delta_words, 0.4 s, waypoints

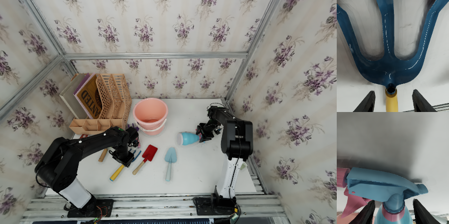R 204 769 432, -40 91 -9, 23 0 -97, 53. L -250 769 264, -11 97 -20, 86 0 -50, 51. Camera 795, 0 76 65, 100 0 0

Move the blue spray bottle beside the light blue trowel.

R left 1 down 9 away 2 tipaway 0 close 1 L left 1 down 9 away 1 ccw 1 close 1
